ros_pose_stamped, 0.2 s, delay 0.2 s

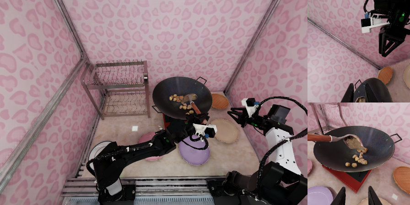R 319 -347 290, 75 59 -28, 62 -79 -2, 30. L 252 -168 356, 49 -86 13, -44 -37 -82, 18. Camera -96 80 871, 66 0 -75, -3 -100 -3
right_pose: {position: {x: 0.3194, y: -0.3466, z: 0.2903}, orientation: {x: -0.758, y: -0.256, z: -0.565, w: 0.202}}
right_gripper: {position: 0.0300}
left_pose: {position: {x: 0.2518, y: -0.1675, z: 0.3565}, orientation: {x: 0.349, y: -0.558, z: 0.752, w: 0.035}}
left_gripper: {position: 0.0182}

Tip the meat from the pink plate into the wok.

right_pose: {position: {x: 0.3193, y: -0.3464, z: 0.2905}, orientation: {x: -0.758, y: -0.256, z: -0.565, w: 0.203}}
right_gripper: {position: 0.0311}
left_pose: {position: {x: 0.2084, y: -0.1694, z: 0.3545}, orientation: {x: 0.369, y: -0.520, z: 0.768, w: 0.050}}
left_gripper: {position: 0.0000}
